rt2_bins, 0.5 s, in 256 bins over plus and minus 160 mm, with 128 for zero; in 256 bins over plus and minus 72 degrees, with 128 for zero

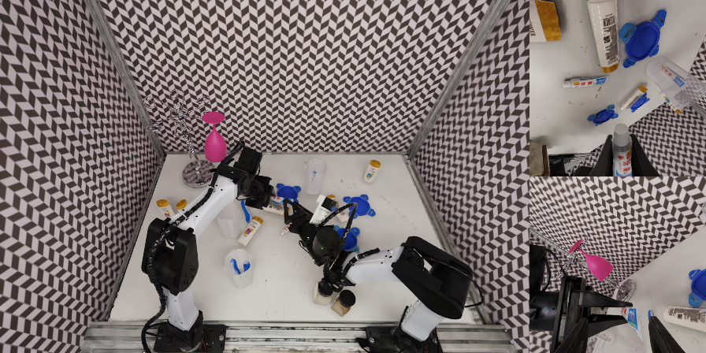R 336 9 198, 90 44 5, 29 -52 -80, 51. L 382 70 165, 27 -52 -81, 85 -27 45, 16. Camera -112 75 887, 63 2 -78, 1 -100 -2

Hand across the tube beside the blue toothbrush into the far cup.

0 133 130 129 128 127 127 147 128 128 127 128 129 128 221
